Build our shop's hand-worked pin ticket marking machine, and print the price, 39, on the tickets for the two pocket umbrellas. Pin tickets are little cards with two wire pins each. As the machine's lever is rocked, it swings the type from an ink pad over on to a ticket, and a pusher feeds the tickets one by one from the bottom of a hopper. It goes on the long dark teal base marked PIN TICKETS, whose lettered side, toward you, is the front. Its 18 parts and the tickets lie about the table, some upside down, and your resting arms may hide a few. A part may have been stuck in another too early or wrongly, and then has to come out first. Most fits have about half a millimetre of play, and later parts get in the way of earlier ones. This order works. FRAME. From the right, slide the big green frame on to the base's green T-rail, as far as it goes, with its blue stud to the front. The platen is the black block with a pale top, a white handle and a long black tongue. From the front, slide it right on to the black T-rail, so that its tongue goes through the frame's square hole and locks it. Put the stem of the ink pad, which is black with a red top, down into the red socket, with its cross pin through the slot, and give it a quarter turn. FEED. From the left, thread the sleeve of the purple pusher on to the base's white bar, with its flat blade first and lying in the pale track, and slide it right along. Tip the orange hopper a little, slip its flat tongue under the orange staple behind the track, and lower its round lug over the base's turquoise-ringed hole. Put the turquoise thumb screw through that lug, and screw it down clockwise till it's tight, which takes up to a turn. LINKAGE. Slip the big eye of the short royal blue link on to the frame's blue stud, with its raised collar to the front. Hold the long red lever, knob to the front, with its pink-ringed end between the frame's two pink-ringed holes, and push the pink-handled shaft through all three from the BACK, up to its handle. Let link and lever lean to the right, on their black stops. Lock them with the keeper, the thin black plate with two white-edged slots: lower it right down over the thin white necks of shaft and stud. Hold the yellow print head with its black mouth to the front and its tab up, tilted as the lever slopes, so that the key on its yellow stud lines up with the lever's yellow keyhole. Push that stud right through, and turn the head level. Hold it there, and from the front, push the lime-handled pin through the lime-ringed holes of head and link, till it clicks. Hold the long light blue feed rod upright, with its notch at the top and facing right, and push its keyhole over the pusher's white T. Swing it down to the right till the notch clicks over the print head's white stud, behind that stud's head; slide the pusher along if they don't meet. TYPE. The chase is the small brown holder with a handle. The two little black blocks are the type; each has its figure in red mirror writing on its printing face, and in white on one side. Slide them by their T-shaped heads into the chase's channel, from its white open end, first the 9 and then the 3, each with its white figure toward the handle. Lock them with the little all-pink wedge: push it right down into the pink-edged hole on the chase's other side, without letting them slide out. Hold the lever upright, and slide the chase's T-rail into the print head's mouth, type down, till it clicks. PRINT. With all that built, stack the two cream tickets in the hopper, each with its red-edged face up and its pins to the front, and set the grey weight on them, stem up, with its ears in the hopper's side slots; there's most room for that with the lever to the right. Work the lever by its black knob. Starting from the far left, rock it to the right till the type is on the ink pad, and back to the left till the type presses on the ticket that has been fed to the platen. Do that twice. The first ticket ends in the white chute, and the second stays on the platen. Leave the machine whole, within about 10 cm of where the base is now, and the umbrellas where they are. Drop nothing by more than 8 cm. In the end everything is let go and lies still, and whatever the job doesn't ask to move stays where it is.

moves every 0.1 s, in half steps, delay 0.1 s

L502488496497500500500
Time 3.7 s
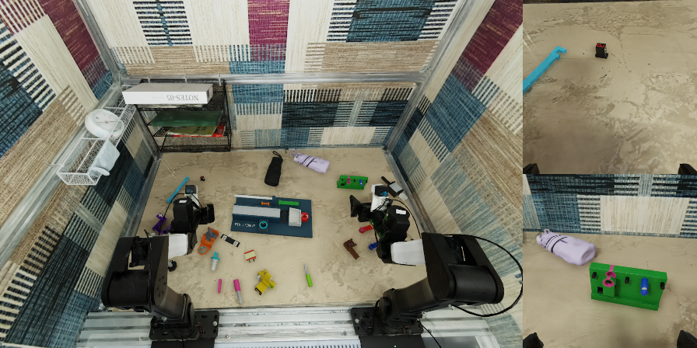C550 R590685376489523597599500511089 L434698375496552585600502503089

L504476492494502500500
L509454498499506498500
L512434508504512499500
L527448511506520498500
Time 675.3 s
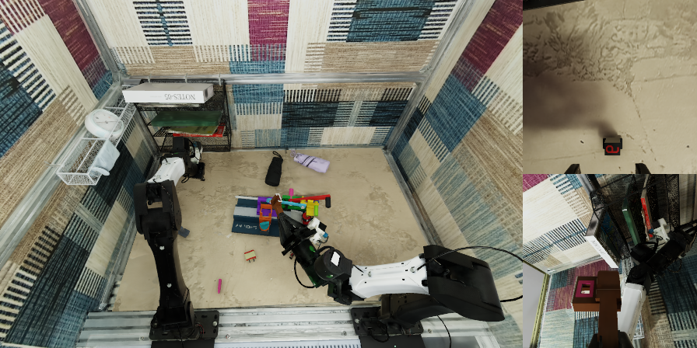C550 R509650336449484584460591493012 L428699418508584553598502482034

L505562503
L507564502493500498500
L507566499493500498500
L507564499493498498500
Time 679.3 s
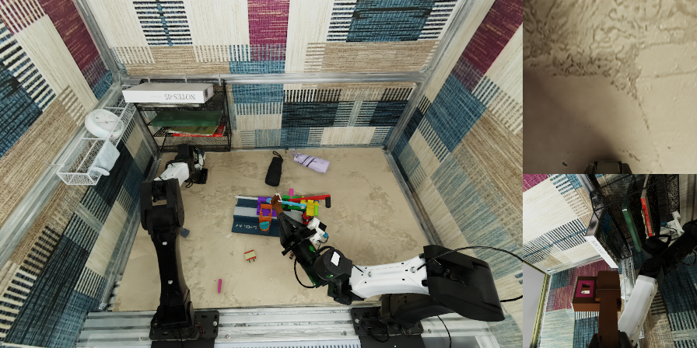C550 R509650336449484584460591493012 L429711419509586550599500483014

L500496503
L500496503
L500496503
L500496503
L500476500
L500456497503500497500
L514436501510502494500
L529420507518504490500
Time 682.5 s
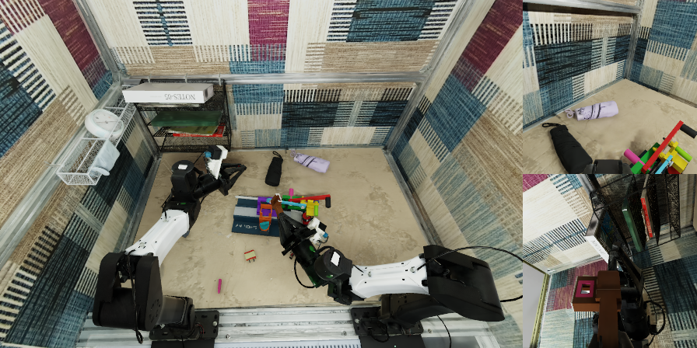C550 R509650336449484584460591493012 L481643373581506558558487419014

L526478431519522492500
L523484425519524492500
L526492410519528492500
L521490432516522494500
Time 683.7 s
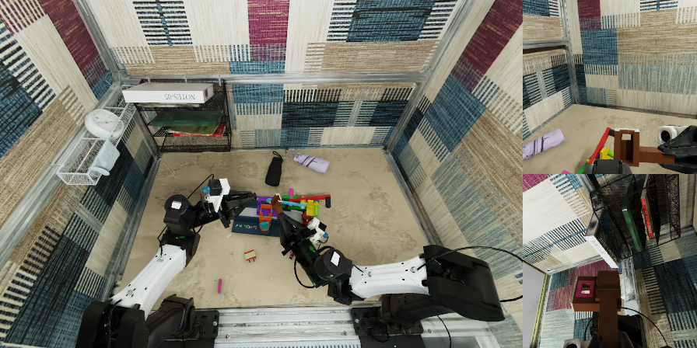C550 R509650336449484584460591493012 L490637343594489531532504405014

L545508504
L545506519
L543506529500492500500
L530504529502490499500
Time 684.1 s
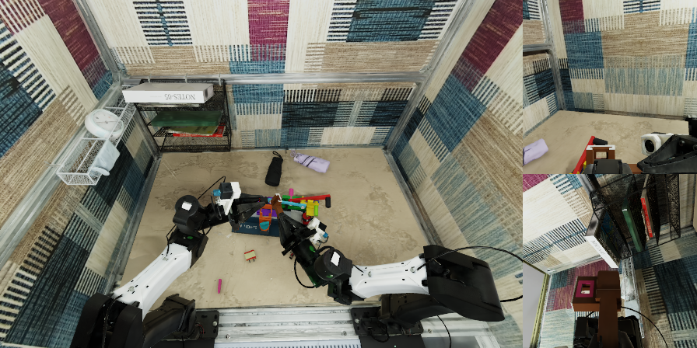C550 R509650336449484584460591493012 L498637341596488526527504404014

L525506526502492499500
L522506526502492499500
L522502520503494500500
L521500519504496499500
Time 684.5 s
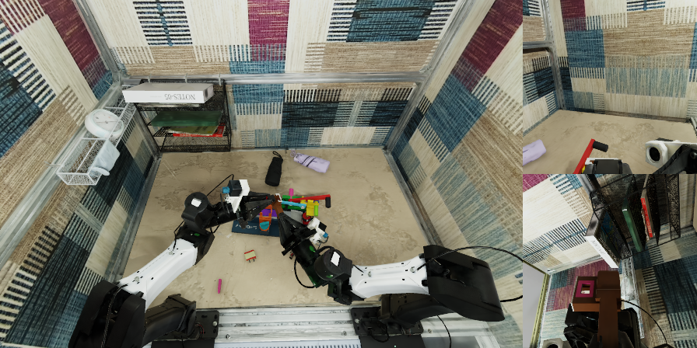C550 R509650336449484584460591493012 L502638343596489527528503404014

L517500517504496499500
L517506517
L517506514
L517502514
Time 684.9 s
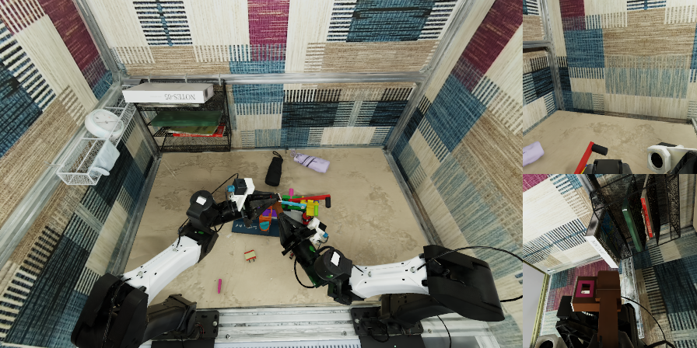C550 R509650336449484584460591493012 L505638344596489527527502404014

L512500514504496499500
L506498513504496499500
L503498513504496499500
L502500512504496499500
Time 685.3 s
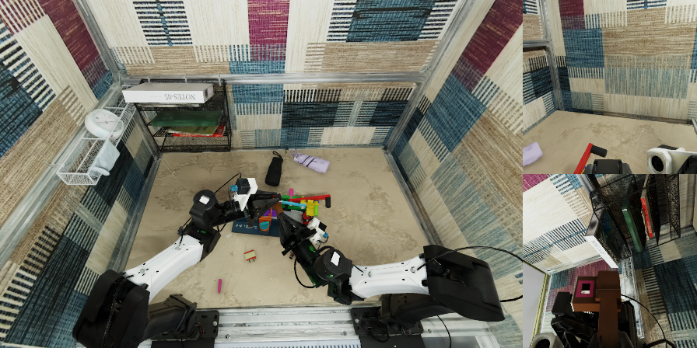C550 R509650336449484584460591493012 L506638344596489527527502404014

L503502510504496499500
L502502512504496499500
L502502509
L501498504
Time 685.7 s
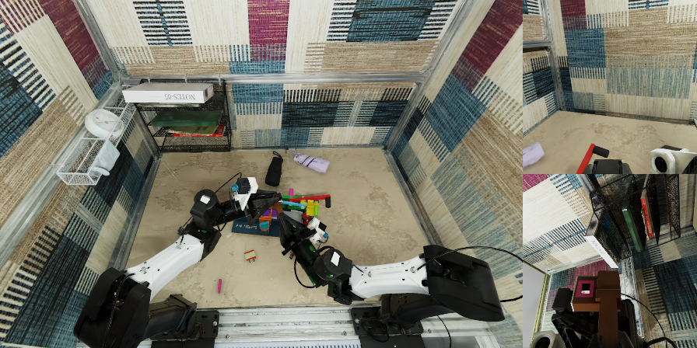C550 R509650336449484584460591493012 L506639345595489528529503404014

L501496502
hold
hold
hold
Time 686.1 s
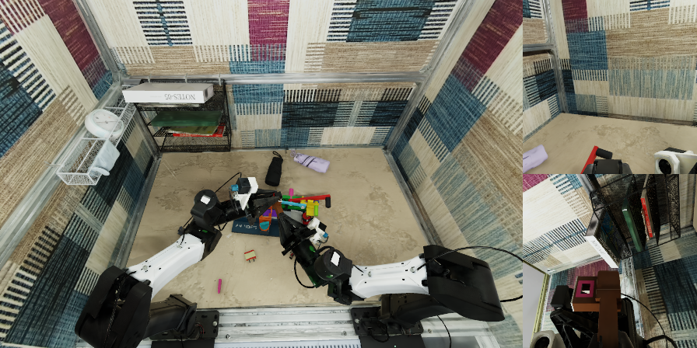C550 R509650336449484584460591493012 L506638345595488529529504405014

hold
L492498496498502501500
L484494493497504503500
L477490491500504503500
L471488488
L475488489
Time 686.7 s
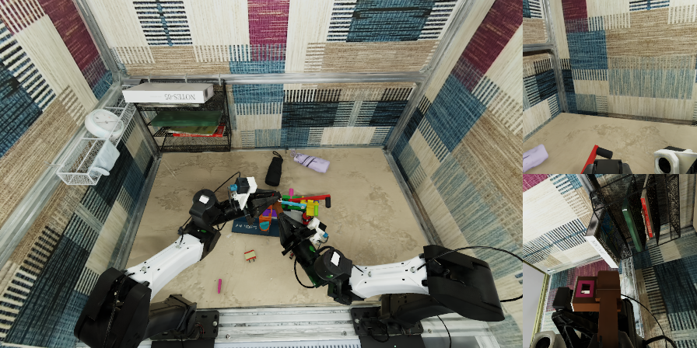C550 R509650336449484584460591493012 L504637345595488529529505405014

L480500488
L484512490497504503500
L482520491494504502500
L485520492494504502500
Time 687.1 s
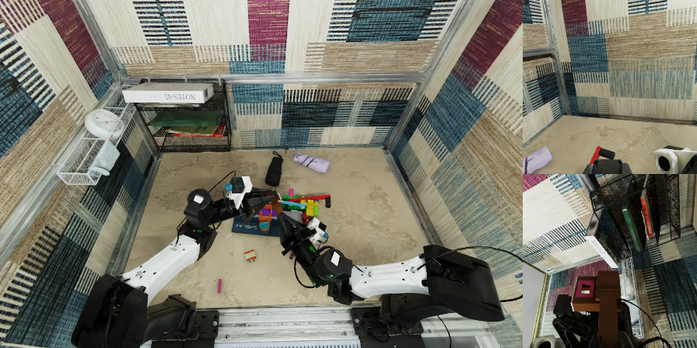C550 R509650336449484584460591493012 L502636345595488528529507405014

L484524490494502502500
L484526490494502502500
L484526490494502502500
L487520490
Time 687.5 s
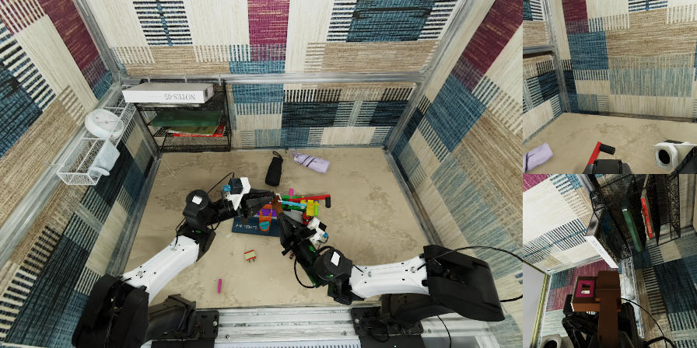C550 R509650336449484584460591493012 L501638345595489528529506405014

L489514491
L491512489
L489512491
L494510492
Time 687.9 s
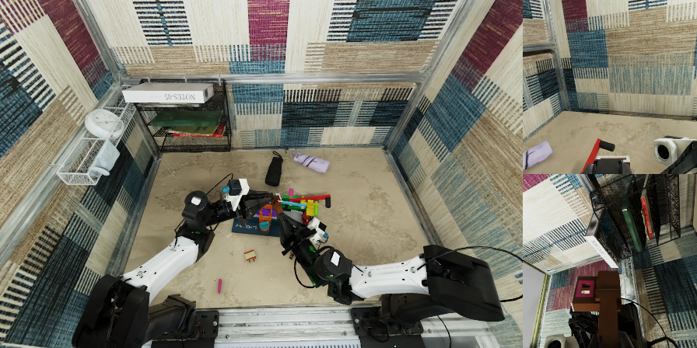C550 R509650336449484584460591493012 L500639344595489528529506404014

L495504494
L499504496
L499502498
hold
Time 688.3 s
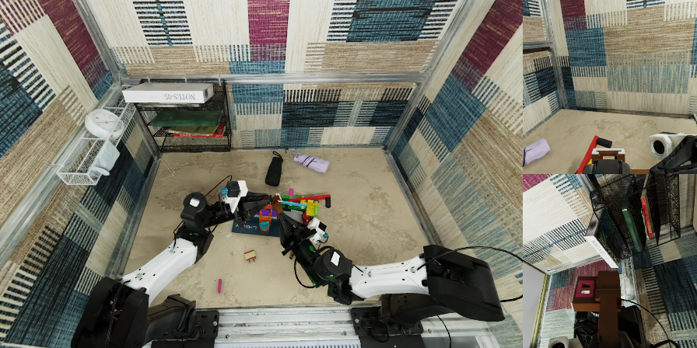C550 R509650336449484584460591493012 L500639343596489527528505404014

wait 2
L510492505
L518482509502498499500
L526480509
L529476512
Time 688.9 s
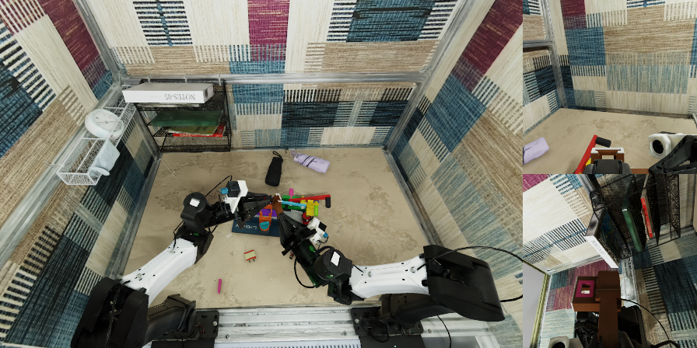C550 R509650336449484584460591493012 L500639343596489527527505404014

L524484513
L521496516
L521502516
L523504515
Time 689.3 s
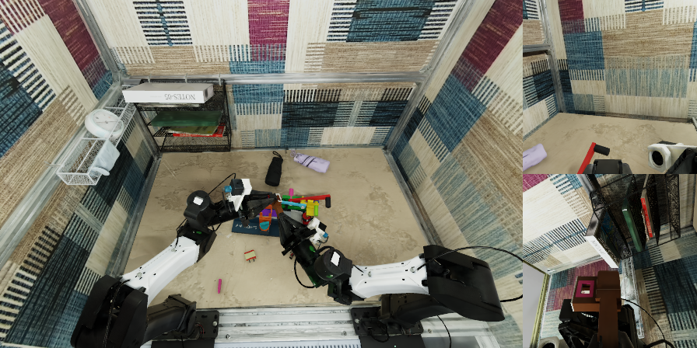C550 R509650336449484584460591493012 L503638344596489527527504404014

L520504514
L519504516
L516500513
L513496510507498499500
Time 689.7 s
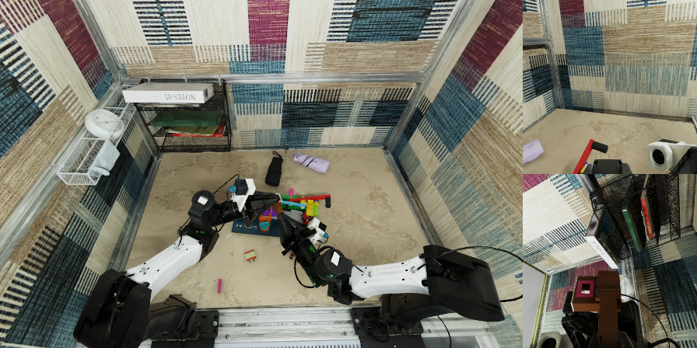C550 R510650337449484585460591493012 L505640344596490527527502404014

L511494509
R497498497 L509494508
R497498497 L509494508
L509494508
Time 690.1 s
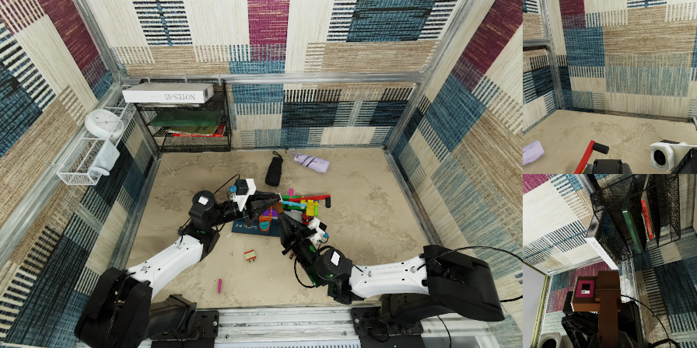C550 R510650337450484585460591493012 L505640345596489527527503404014

R497498497 L509494508
R495498497 L506494508
R493498495 L504496505
hold
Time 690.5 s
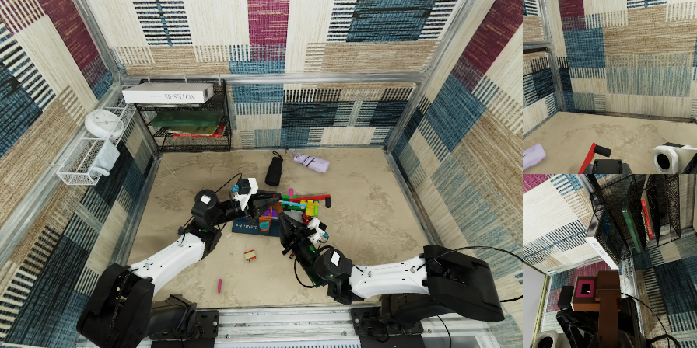C550 R509650336448484584460591493012 L506639346596489527528505404014

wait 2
R503500503
R503500503
R503500503
R503500503 L496498498
R503500503 L494496500497502497500
L496496498
L497496497
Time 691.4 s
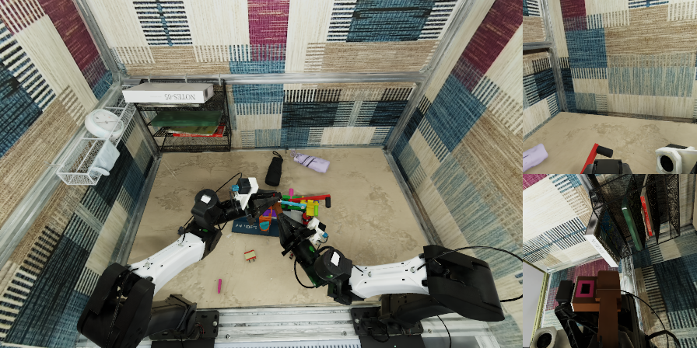C550 R509650336448484584460591493012 L506639346595489528528505404014

L497498497
hold
hold
hold
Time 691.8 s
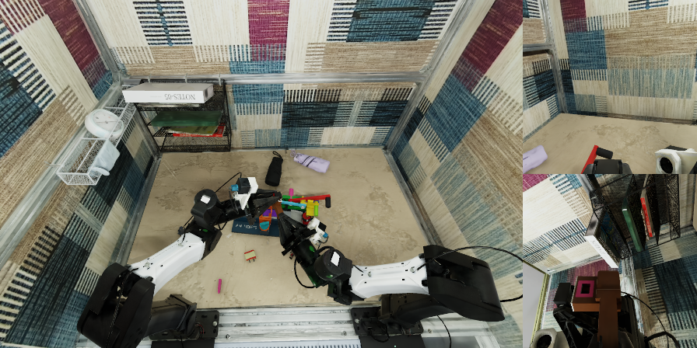C550 R509650336449484584460591493012 L506638346595488528528505404014

hold
L497504500
L497504500
L498506501
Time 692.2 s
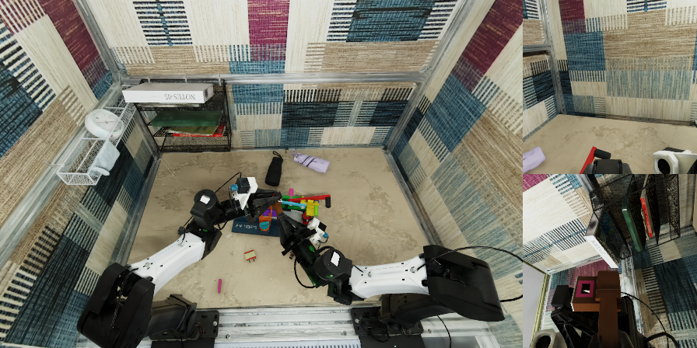C550 R509650336449484584460591493012 L506638345595487527528504404014

L500506500
L500506500
L500506500
L501508502
L503510503497502503500
L503508503
L503508503
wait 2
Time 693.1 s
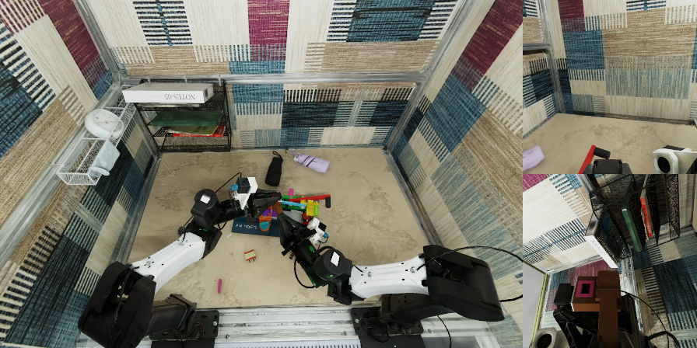C550 R509650336449484584460591493012 L506639346596488526527504404014

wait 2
L500500500
hold
L500500500500502500500
L500500500
L497502500
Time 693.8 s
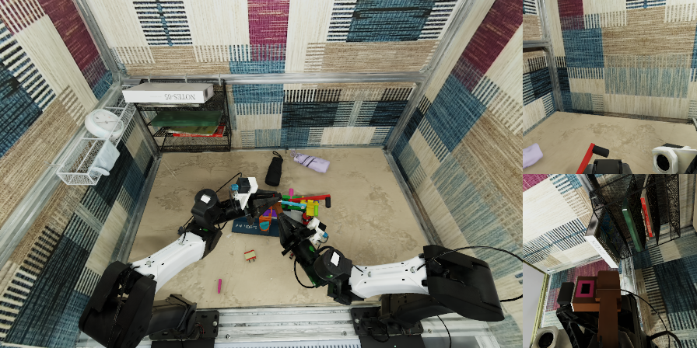C550 R509650336449484584460591493012 L506640346596489526526503404014

L497502500
L496504498
L496506498
L496508498
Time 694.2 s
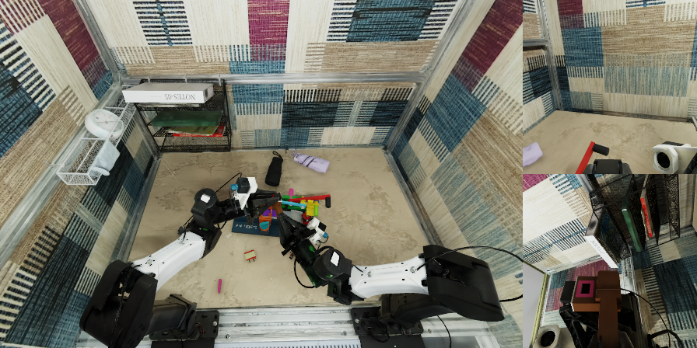C550 R509650336449484584460591493012 L506640346596489525526503403014

L495512497
L496512495
L498512494
L499512496
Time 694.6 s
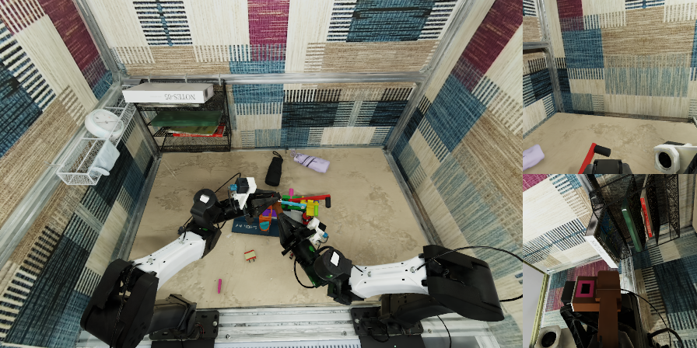C550 R509650336449484584460591493012 L505640346596488525526504404014

L499512496
L499514496
L499514496
L500512497
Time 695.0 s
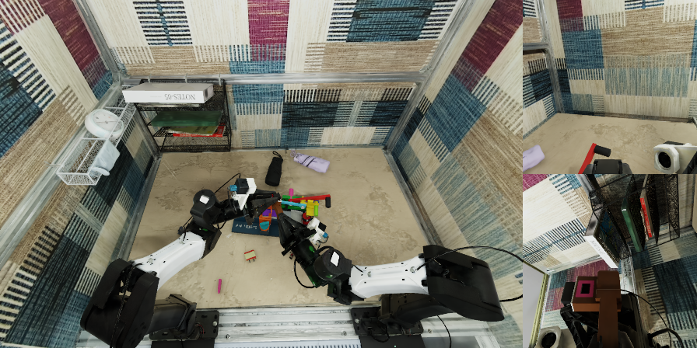C550 R509650336448485584461592493012 L505640346596488525526505404014

L499508498
hold
R502496499
R502496499
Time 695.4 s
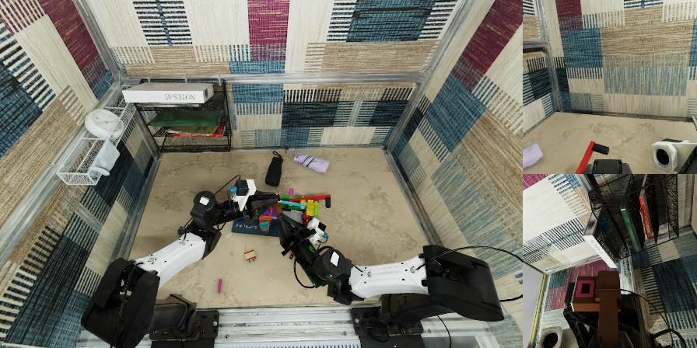C550 R509650336448485584461592492012 L505641345596488525525504403014

R503496500
hold
L497504500
R503496500 L496506498500500500500
R503496500 L493510498
R503494500 L493514498
R503494500 L493518498500498500500
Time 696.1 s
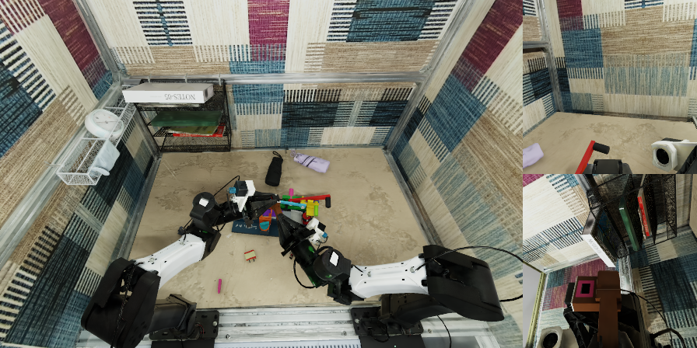C550 R509651336447486584462592492012 L504642345596487525526505404014

R506492500 L492522499
R507492502 L493526501496498501500
R507490502 L493530504493498504500
R506490500 L494528505490498503500
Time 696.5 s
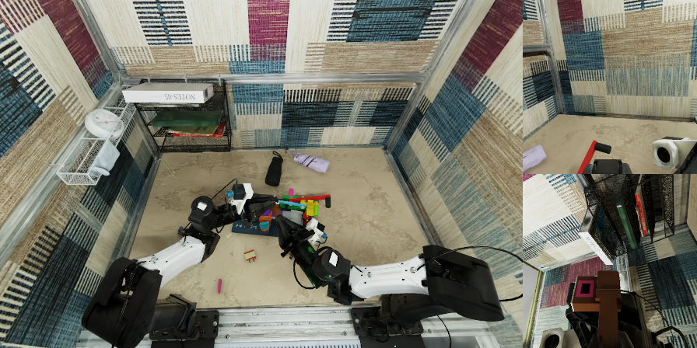C550 R508651335446486583463592491012 L504643344595485526527507404014

R507490502 L494526505490500503500
R507490502 L497524505490500503500
R507490502 L497522505490500503500
R507492502 L497522505490500503500
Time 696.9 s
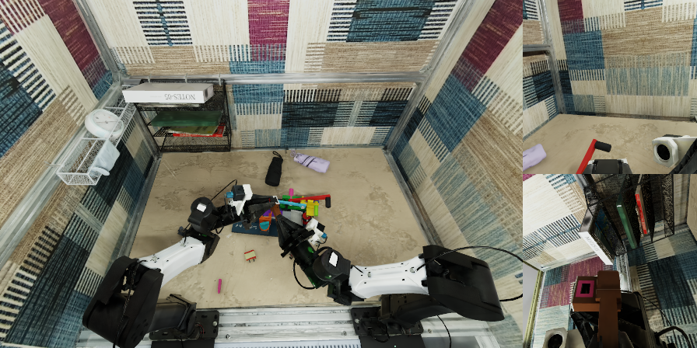C550 R508651335446486583463592491012 L503643344595485526527506404014

R506492500 L497522505491500505500
R506492500 L497520505491500505500
R506492500 L497520505491498505500
R507492502 L498520507493498504500
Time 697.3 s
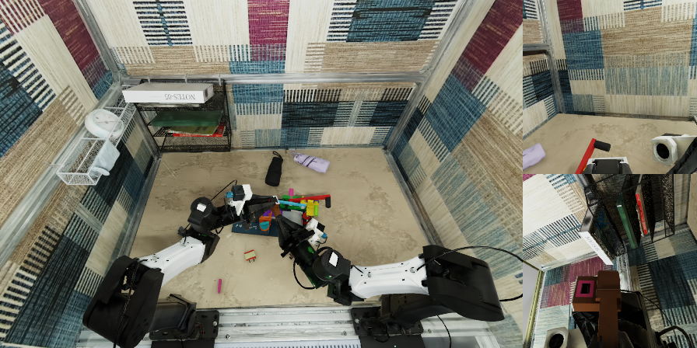C550 R508651335446486583463592491012 L503644344596485525526506404014

R505492503 L500518506493498504500
R505492503 L500520506493498504500
R504492502 L500518506493498504500
R504492502 L498518504493498504500
R504492502 L498518504493498504500
R504492502 L498518504493498504500
R504492502 L498518504493498504500
R504494502 L498518504493498504500
R504494502 L498518504493500504500
R504494502 L498518504493500504500
R504494502 L500506500493498501500
R504494502 L499494498492494496500
R504494502 L497498497492494496500
R504494502 L495502497493496498500
R505498503 L493510498493498498500
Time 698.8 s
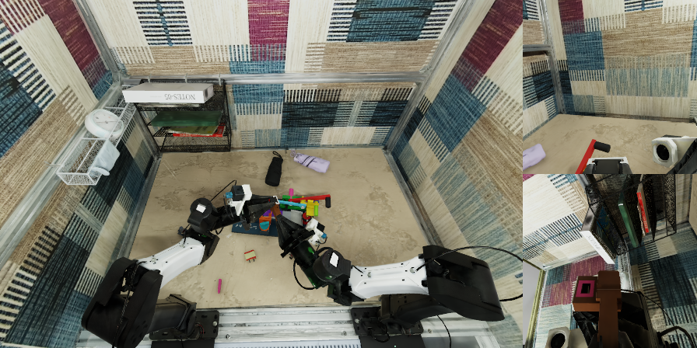C550 R508651335446485583462592492012 L503643344595485526527505404014

R507498505 L493514498494498500500
R507498505 L492518499494498500500
R508498506 L490524501493498501500
R508498506 L491528502491498502500
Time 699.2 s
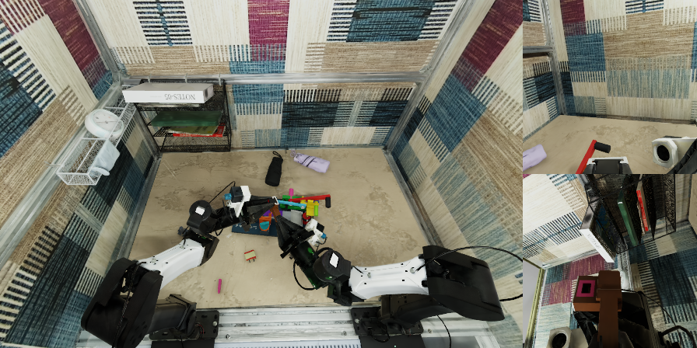C550 R507651334445485582462592491012 L502643343595483527528506404014

R509498508 L490534503490498503500
R511498509 L491534505490498503500
R511496509 L493532504490498503500
R511494509 L494530505490498503500
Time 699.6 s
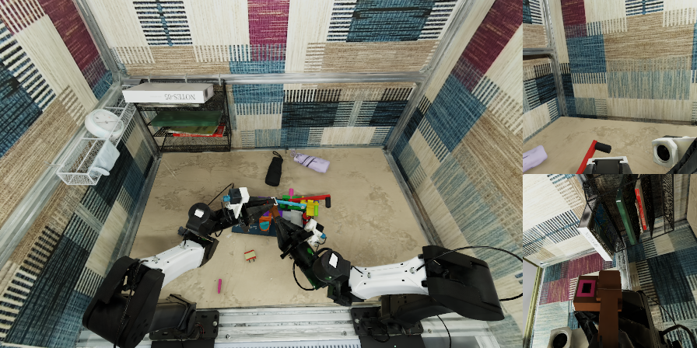C550 R507651334445486582463593491012 L502644343595482527529506404014

R513494510500504503500 L494528505490498506500
R513494510500506503500 L495528504490498506500
R513494510500506503500 L495528504490500506500
R513494510501506504500 L494528505490500506500
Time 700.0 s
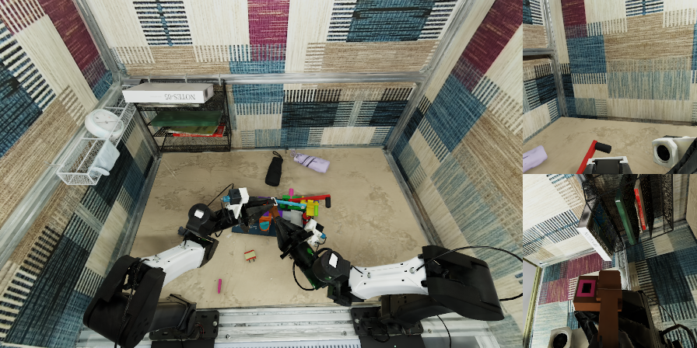C550 R507651334445486582463593491012 L502644343595482527528506404014

R513494510501506504500 L494528505490498506500
R513492510501506504500 L495528504490498506500
R513492510500506506500 L495528504490498506500
R513492510500506506500 L494528505490498506500
R513492510500506506500 L495528504490498506500
R513494510501506504500 L495526504490498506500
R513492510501506504500 L495526504490498506500
R513492510500506506500 L501512504494500502500
R513492510500506506500 L505496503500500500500
R513492510500506506500 L508494504
R513492510501506504500 L510496505
R512494511500506503500 L510498502
R511496509 L507500502
R511496509 L507500502
R511498509 L507500502
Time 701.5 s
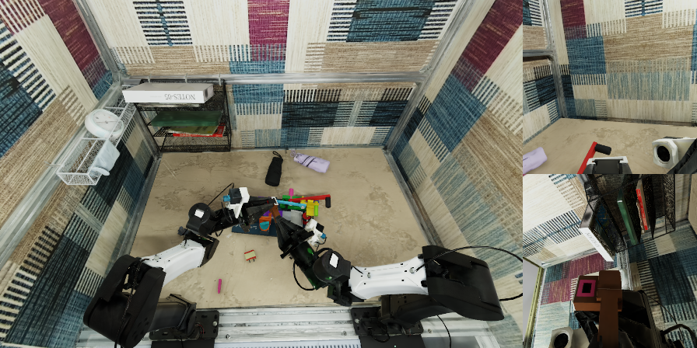C550 R507651334445485582463592492012 L502644343595482527528506404014

R509498508 L507500502
R509498508 L507500502
R509498508 L506502500
R509498508 L506502500
R509498508 L506502500
R509498508 L506502500
R509498508 L506502500
R509498508 L506502500
R509498508 L506502500
R509498508 L506502500498500501514
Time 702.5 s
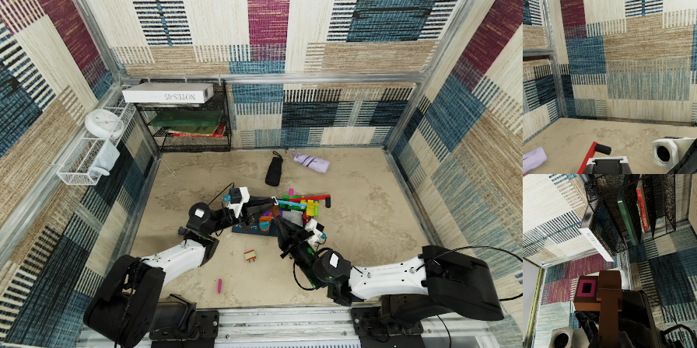C550 R507651334445485582462592492012 L502644343595482527528506404013

R509498508 L506502500498500501514
R501506504 L506498500500500500509
R461544485496484477500 L505476496510500497500
R445564481494478465500 L503466495513500494500
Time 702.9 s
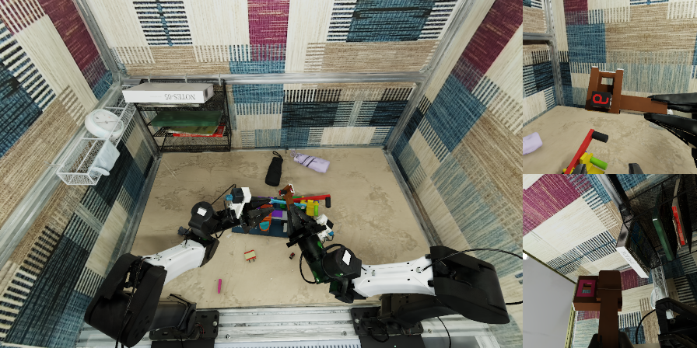C550 R516642339460474588446584500012 L502648344595487528528500404026

R443566482493478464500 L503466495513500494500
R450562484493480467500 L502468496513500494500
R461554491493486470500 L500468497513500494500
R472546495494490474500 L502472496512500495500
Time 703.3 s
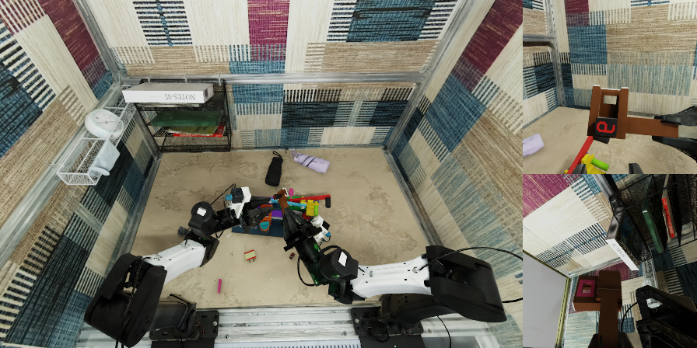C550 R512645337452478585452588496012 L502647344595485528529502404026

R483536499496494480500 L502480496509500498500
R490528501496498485500 L502490496
R496520501497500490500
R500514503498502494500 L501504502
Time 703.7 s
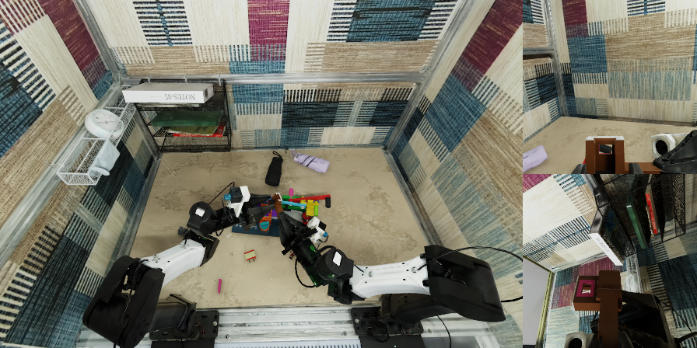C550 R509649336448483584459591493012 L502643344594482528529506404026

R501506502 L501506502
L501506502
R504498502 L501506502
R504496502 L501506502
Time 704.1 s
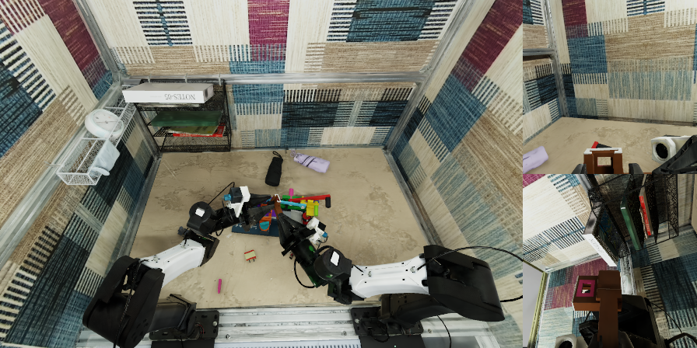C550 R509650336448485584461592492012 L502643344594482528529506405026

R504498502 L500506503
R504496502 L500506503
R504498502 L500506503
R504498502 L500504503
R503498500 L500504503
R503496500 L501504502
L501504502
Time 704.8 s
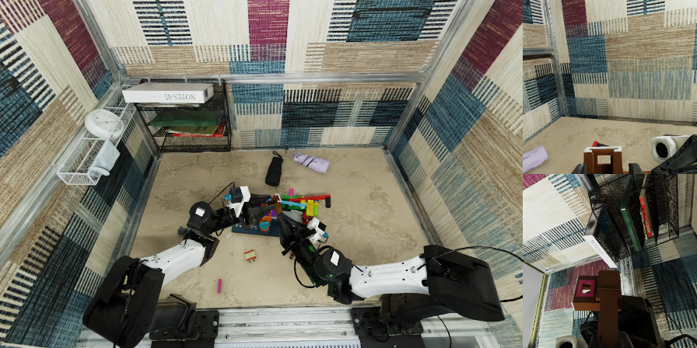C550 R509650336448485584461592492012 L502644344595483528529506404026

hold
hold
hold
hold
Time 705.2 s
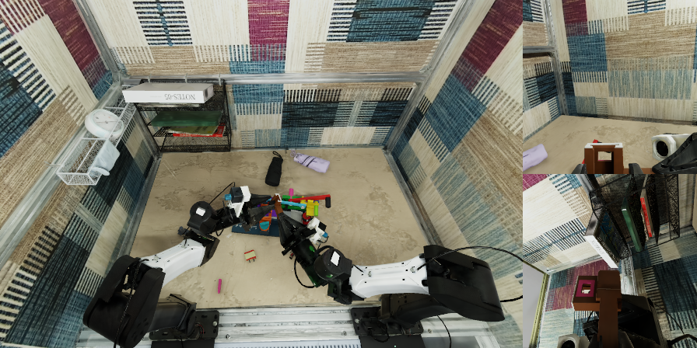C550 R509650336448484584460591493012 L502644344595483528529505404026

hold
L486500493502502499500
L474500485
L462504480
L457508476
L462506474503506497500
L471506475503506497500
